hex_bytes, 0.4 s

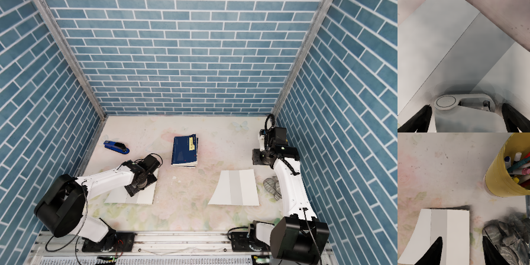R 279 698 435, 0 87 49, 100 1 0, 50. L -273 851 373, -23 94 27, 78 1 63, 84. Camera 887, 1 77 64, 100 -1 0

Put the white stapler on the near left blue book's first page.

80080080080080080078280080974A800800800176
